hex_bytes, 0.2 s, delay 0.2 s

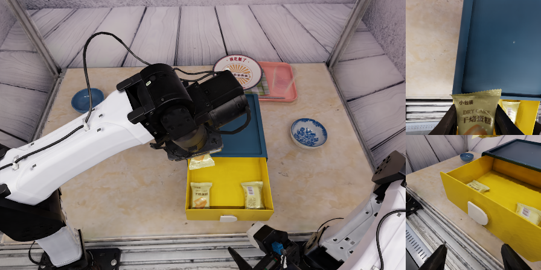R 87 553 123, -58 39 71, 77 -2 64, 62. L -9 472 302, 12 92 38, 97 -20 16, 39. Camera 747, 0 82 57, 100 0 0

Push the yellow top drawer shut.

8208048367817478714768F674382280A7E780D92F
